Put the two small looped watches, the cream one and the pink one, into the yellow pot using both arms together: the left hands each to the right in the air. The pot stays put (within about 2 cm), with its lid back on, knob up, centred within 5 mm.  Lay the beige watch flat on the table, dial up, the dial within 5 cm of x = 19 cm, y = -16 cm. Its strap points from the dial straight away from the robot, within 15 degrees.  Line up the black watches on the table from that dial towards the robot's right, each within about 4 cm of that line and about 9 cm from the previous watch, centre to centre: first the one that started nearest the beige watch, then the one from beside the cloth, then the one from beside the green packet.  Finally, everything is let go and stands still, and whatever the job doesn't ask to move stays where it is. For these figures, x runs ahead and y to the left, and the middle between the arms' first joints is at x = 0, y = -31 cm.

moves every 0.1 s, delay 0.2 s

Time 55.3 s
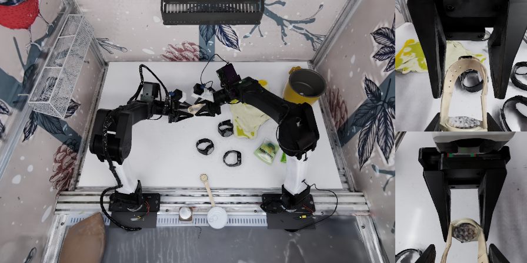C563 R496694376419559494496506600050 L493699376596527504505497400040

R499499499500499500488
R499499499500499500488
R500499499500499500494
R499499499500499500494
R500499499500500501494
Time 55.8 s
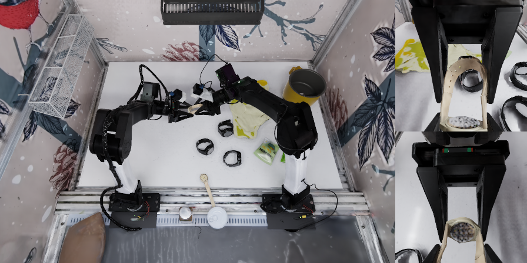C563 R495695377420560494497506600042 L493699376596527504506497400040

R500499499500500501504
hold
hold
L500500501501500500525
L499500501501500500525
L500500500500500500517
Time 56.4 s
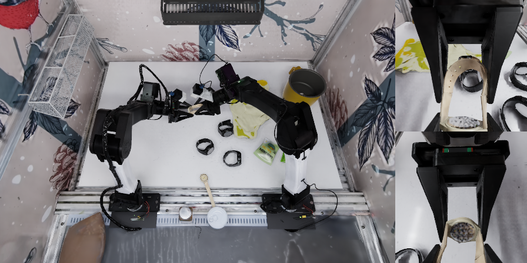C563 R495695377420560494496506600042 L493699376596527505506497400044

hold
hold
hold
R506494500 L493499499
R512490501 L486497498
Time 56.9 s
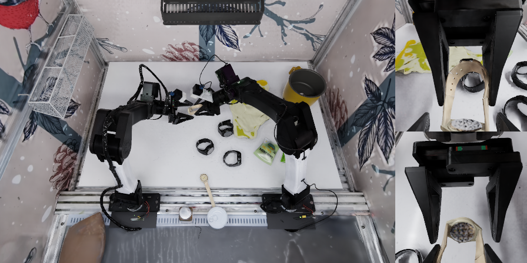C563 R495695377420559493496506600042 L493699377596527505506498400064

R525485504500502499500 L483496493499502502500
R537480507501504498500 L481494487499505503500
R538478508502505498500 L486494484499507503500
R541481511503508498500 L494498476498510504500
R542488510502510496500 L500504471497512506500
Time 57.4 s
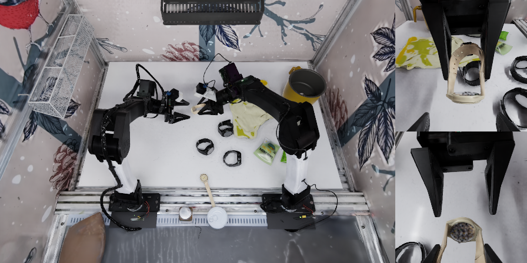C563 R500694378420560494498508600042 L489698377595530504504500400064

R546494513501512494500 L503508467495513507500
R538496512501511494500 L503509472495510507500
R539496515502512493500 L505509470495511508494
R541497515502513493500 L506508469496512509494
R547497517502515492500 L507507469496514510488
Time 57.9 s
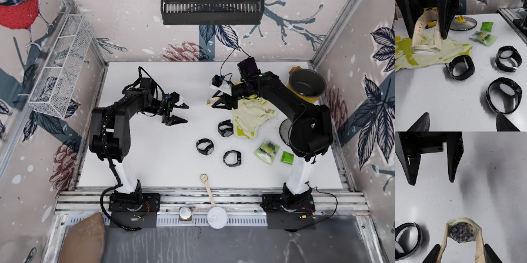C563 R514690383421561504511507599042 L488698370593537493492503400064

R539497514502513493500 L505506474496511508488
R540497515501513493500 L504507473496511508488
R541497515500514493500 L504507471496511509488
R547498517499516492500 L505506469497513510490
R540497513499514493500 L504504475497510508495
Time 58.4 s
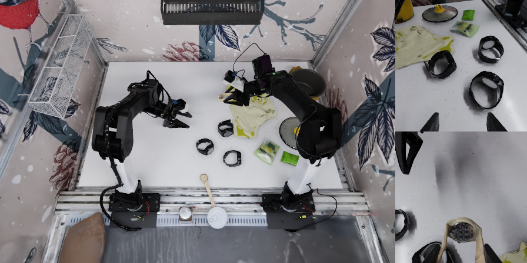C563 R527689388425565516524504597042 L491700362587547481477503403044

R541496513499514493500 L503503475497510508500
R541496513498515493500 L502503473498510508500
R547495515498517492500 L504503470498512509500
R542493514499515493500 L503501474498510508500
R543491515500515493500 L503499473499510508500
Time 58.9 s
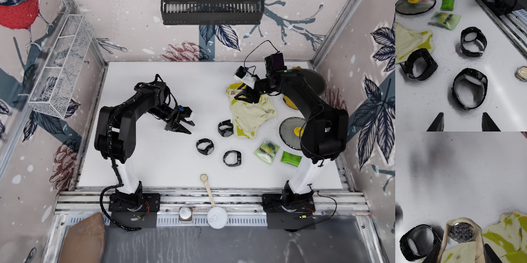C563 R541690394432569525539505592042 L493702355578555471464502407037

R543488517500515493500 L503498472500511509500
R549487520500517493500 L504497468501513510500
R540488516500514494500 L502495474501510508500
R540493515499514494500 L500494474502510508500
R541496515497514493500 L500495474502510508500
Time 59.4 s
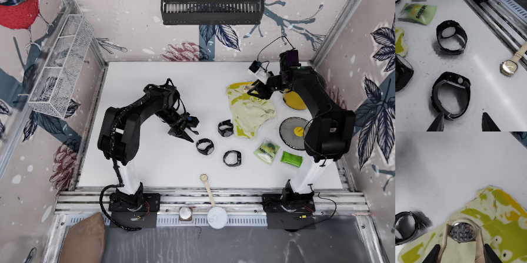C563 R556689400440572535554504584042 L496705347567563461450500414037

R548496518496516493500 L501496470503512509500
R541499516496514494500 L500496474501510507500
R542505515494515494500 L499496473501510507500
R543508514493515494500 L498498472502510508500
R549506518493517493500 L500498468503512509500
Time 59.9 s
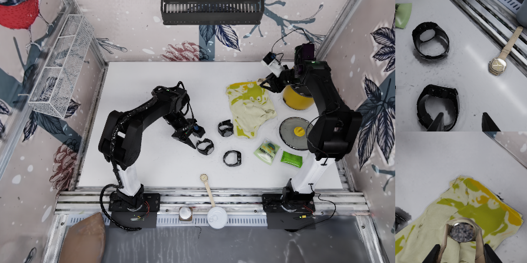C563 R569686405449574543566502575042 L498706340556571457438502422037

R541505514495514494500 L499497472501509508500
R543505513494515494500 L497499472501509508500
R543506512493515495500 L495501472501509509500
R550505517493517494500 L496502468502511510500
R543506512494515495500 L496500472501509508500
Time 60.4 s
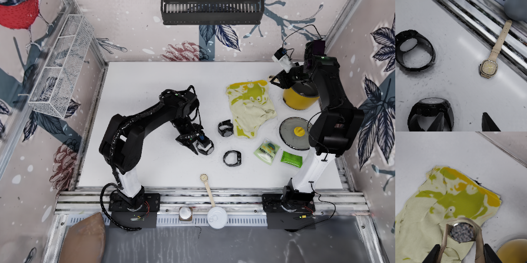C563 R582686411458578546576502565042 L501706333545578456428503431037

R543507511493515495500 L495500473502508508500
R543507510492515495500 L494501473502508508500
R550506516492517495500 L495501470504510509500
R545508511493516495500 L496500474503508507500
R546514507491516495500 L496501475504508508500
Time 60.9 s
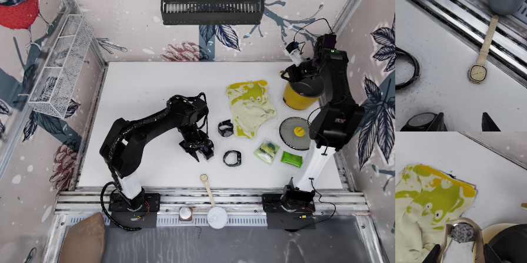C563 R595685417467581549585502552042 L503708325533583456418502442037

R545519505490516495500 L496503474505509508500
R544518508491515495500 L497504474506510508500
R544529504489515495500 L497510475507511508500
R541538500488515495500 L495515480508511508500
R534537498489513495500 L493515485508509508500
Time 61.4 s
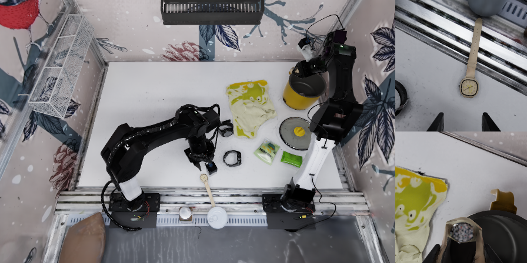C563 R610688423478584550592502538042 L505709317521589459410501457037

R527539500489510495500 L493514490506508507500
R523537501491508495500 L492512493505506506500
R520536503492507495500 L491511495503504505500
R518528501493506495500 L490510494501503505500
R516524502495505495500 L491508494500502505500
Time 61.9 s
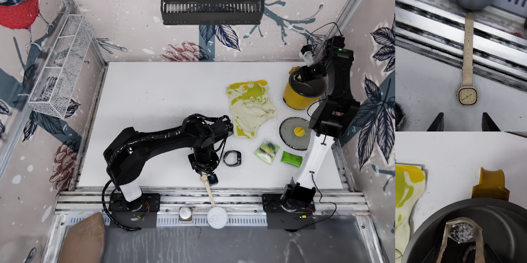C563 R617701424484589542596504529042 L506713313513593467405501468037

R515521502496504495500 L491506494499501504500
R513518502497504495500 L491505493498501504500
R512519502497503496500 L490505493498501505500
R511521501497503496500 L490504493498501505500
R511522499496503496500 L491503493498501504500
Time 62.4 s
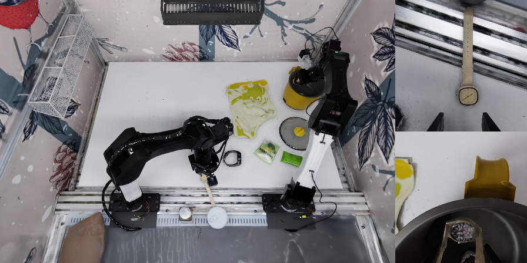C563 R618707424486591539596504526042 L506715313512594469405502470037

R510523498496503497500 L492502494498500504500
R511521498496503497500 L494501496498500503500
R510520498497503497500 L497500497
R510517499497503497500 L498500499
R509514498497503497500
